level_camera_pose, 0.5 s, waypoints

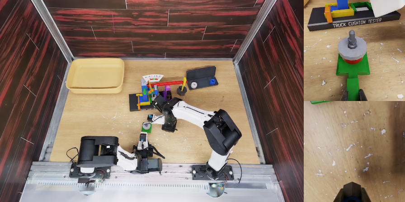R 83 935 358, 1 100 0, 25 0 97, 20. L -46 958 303, 10 38 92, 99 0 -10, 14. Camera 981, -1 87 49, 100 1 0
R521734340501600500525500597020 L489739326510538592599500490014

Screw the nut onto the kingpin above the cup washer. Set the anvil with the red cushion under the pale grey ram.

R503715341501600502485499599000 L489739326509539592600499491000
